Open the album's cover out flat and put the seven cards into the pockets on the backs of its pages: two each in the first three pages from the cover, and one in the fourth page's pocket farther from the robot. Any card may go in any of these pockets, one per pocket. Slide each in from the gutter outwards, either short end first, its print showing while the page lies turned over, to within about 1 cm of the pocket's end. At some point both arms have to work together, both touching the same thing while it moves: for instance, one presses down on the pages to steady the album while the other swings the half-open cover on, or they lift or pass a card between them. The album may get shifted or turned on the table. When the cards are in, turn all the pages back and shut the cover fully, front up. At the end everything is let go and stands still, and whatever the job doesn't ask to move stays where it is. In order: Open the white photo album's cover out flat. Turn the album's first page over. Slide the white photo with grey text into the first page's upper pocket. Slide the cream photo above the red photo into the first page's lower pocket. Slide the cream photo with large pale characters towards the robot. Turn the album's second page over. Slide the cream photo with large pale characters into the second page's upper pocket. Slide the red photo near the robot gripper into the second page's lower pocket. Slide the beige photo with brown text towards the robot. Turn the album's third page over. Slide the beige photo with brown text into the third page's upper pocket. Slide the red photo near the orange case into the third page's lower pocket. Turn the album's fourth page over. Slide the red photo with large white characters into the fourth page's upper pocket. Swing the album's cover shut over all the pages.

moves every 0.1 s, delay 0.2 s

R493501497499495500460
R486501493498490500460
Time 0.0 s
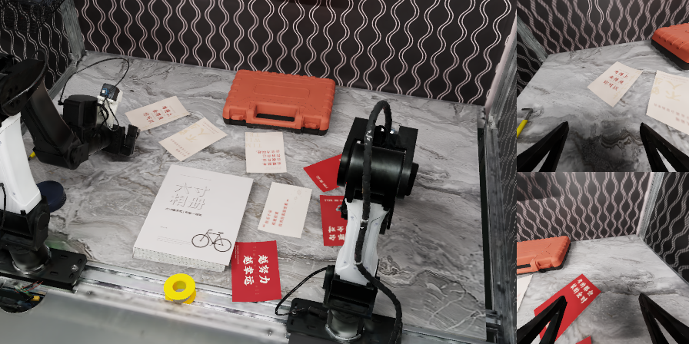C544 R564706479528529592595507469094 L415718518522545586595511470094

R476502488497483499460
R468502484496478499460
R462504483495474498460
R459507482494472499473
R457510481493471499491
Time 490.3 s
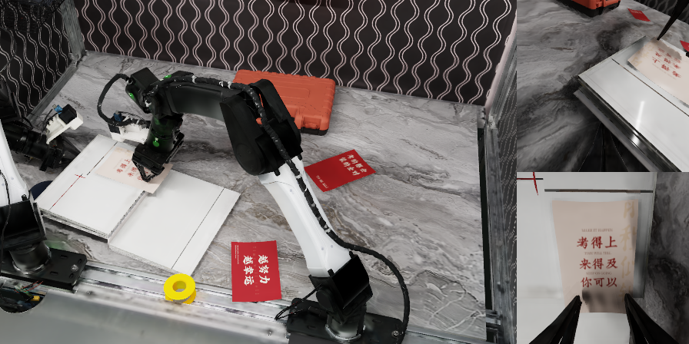C544 R439716479471595512537500593057 L398728498581557515531480407000

R508515492496501493500
R504514495497501495500
R504514496498501495500
R503512496498501495500
R501509497498501497500
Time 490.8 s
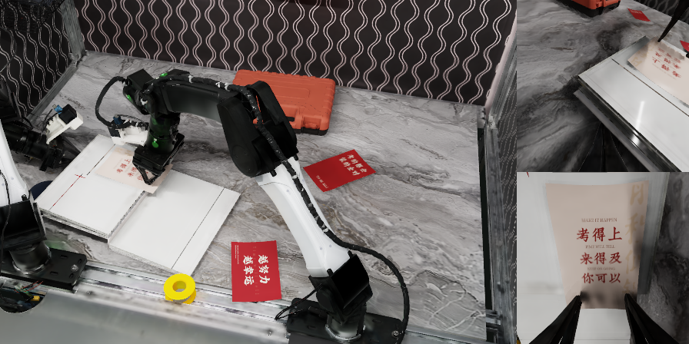C544 R442718477476597509538501593057 L398728498581557515531480407000

R501509497498501498500
R500500500500500500500
hold
hold
hold
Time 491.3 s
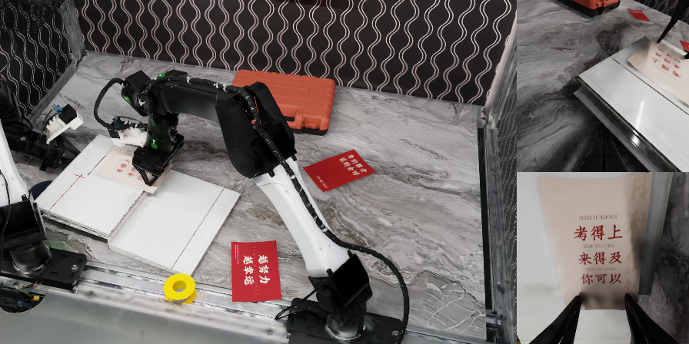C544 R442718477478597509539500592057 L398728498581557515531480407000

R500497500
R500494500
R504493498502500505500
R509493496504500509500
R514493493505500513500
R515492494506499516500
R509486500508499521500
R504477506511499525500
R495471511514499526500
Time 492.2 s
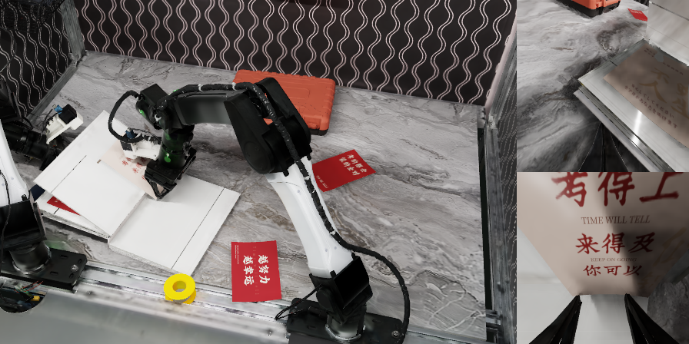C544 R450724470473596508539503592057 L398728498581557515531480407000

R489469514515498526500
R486473514514497522500
R487477514512497519500
R488477513511498516500
R491480511510498514500
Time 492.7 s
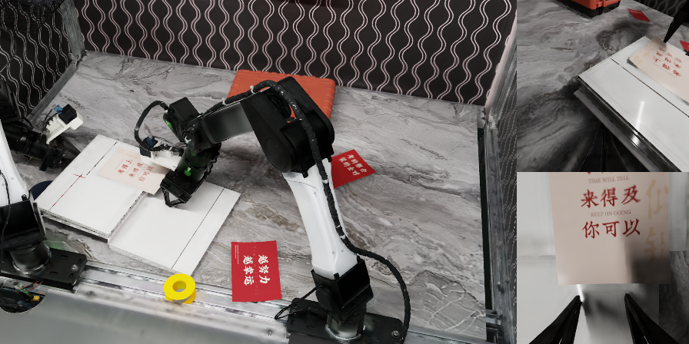C544 R452725469456589515540504592057 L398728498581557515531480407000

R493483509508498513500
R495486507507499512500
R496486506506499510500
R498486505505499507500
R499486504503499506500
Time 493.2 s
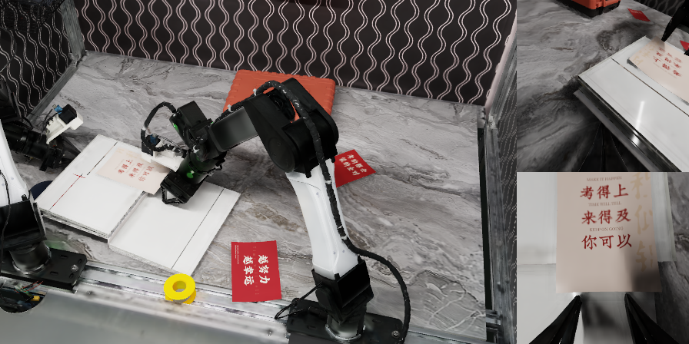C544 R450725471447582521539502592057 L398728498581557515531480407000

R499486503503499505500
R499486503503499505500
R500486503502499505500
R500486502502499504500
R499487502502499503500
